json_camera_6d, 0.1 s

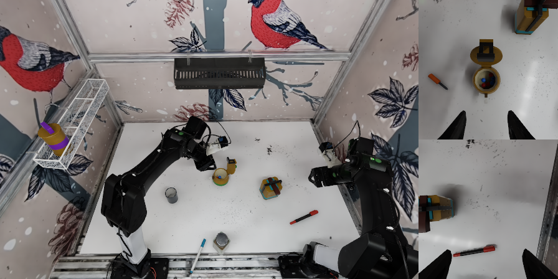R 426 142 780, -8 28 96, 98 -14 12, 80. L 10 94 836, 51 42 75, 31 72 -62, 47. Camera 883, -1 -64 -77
{"right": {"position": [0.426, 0.142, 0.780], "rotation": [-0.162, -0.951, 0.262, 0.984, -0.135, 0.117], "gripper": 0.080}, "left": {"position": [0.010, 0.094, 0.836], "rotation": [0.803, -0.547, -0.234, 0.313, 0.723, -0.617], "gripper": 0.047}}

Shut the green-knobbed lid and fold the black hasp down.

{"right": {"position": [0.426, 0.143, 0.780], "rotation": [-0.162, -0.951, 0.262, 0.984, -0.135, 0.116], "gripper": 0.080}, "left": {"position": [0.012, 0.092, 0.835], "rotation": [0.804, -0.547, -0.232, 0.315, 0.724, -0.614], "gripper": 0.046}}
